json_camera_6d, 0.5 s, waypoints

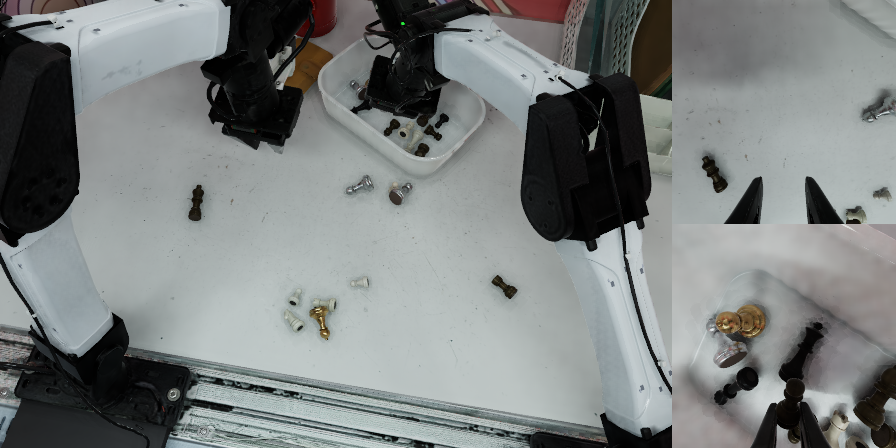R 84 -179 885, -15 16 98, 96 26 10, 15. L -90 -109 764, 6 40 92, 96 21 -16, 32. Camera 717, 1 -49 -87
{"right": {"position": [0.084, -0.179, 0.885], "rotation": [0.239, -0.953, 0.189, 0.960, 0.261, 0.103], "gripper": 0.015}, "left": {"position": [-0.090, -0.109, 0.764], "rotation": [0.255, -0.894, 0.369, 0.965, 0.209, -0.159], "gripper": 0.032}}

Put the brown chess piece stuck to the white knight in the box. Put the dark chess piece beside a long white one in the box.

{"right": {"position": [0.078, -0.204, 0.836], "rotation": [-0.006, -0.991, 0.130, 0.988, 0.014, 0.152], "gripper": 0.030}, "left": {"position": [-0.112, -0.093, 0.765], "rotation": [0.201, -0.892, 0.404, 0.977, 0.154, -0.146], "gripper": 0.034}}
